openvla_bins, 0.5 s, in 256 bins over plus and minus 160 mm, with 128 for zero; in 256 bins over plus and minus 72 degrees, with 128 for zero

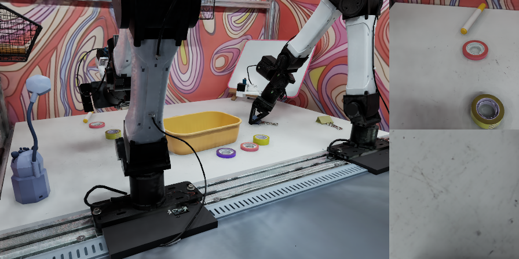R 214 -38 1060, -46 77 44, 36 -29 89, 50. L -242 -77 783, -54 13 83, 81 -18 56, 92. Camera 320, 0 -95 -32

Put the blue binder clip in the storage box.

128 119 124 128 128 128 106 128 128 128 128 128 128 254
